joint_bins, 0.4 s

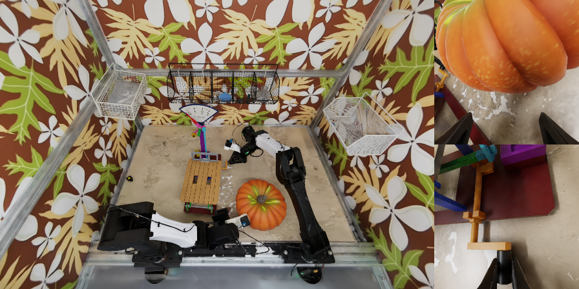R joints 21 150 125 -58 -43 -54, 448 -16 20, -17 67 -73, 95 -10 -31, 15. L joints -84 83 27 9 -36 6, 129 1 66, 63 -48 -61, -78 -39 -49, 74. Camera -118 66 881, 63 0 -78, 0 -100 0

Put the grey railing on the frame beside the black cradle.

130 110 105 145 134 128 36 128 128 128 128 128 128 206
